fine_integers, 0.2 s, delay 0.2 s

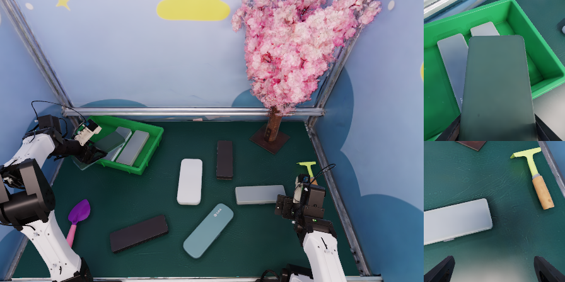R 253 -357 101, 65 -14 -75, -20 -98 0, 92. L 468 367 128, 49 -48 -73, -66 -75 5, 68. Camera -132 -54 891, 65 -2 -76, -1 -100 2
25273,-35683,10055,28524,-2883,10879,9180,46771,36698,12766,25069,-9217,9640,6774

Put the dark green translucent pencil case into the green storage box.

25260,-35673,10041,28539,-2866,10862,9180,52506,41935,13502,26583,-6725,10827,5638
